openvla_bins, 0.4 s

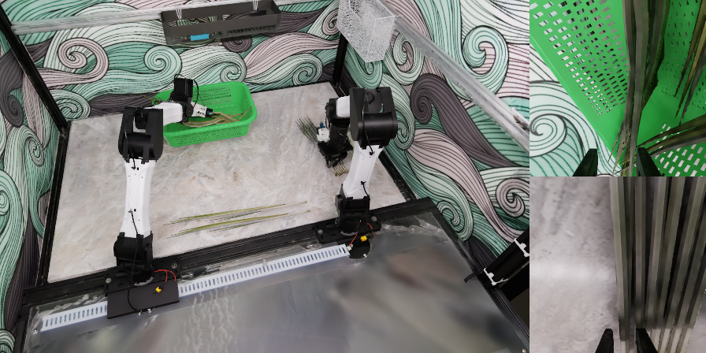R 233 -44 1239, 0 65 76, 94 -27 23, 18. L -325 -268 1328, -34 -27 90, -22 95 20, 29. Camera 929, 0 -66 -75

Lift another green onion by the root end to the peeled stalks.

126 112 106 127 104 97 50 135 127 95 137 161 106 83
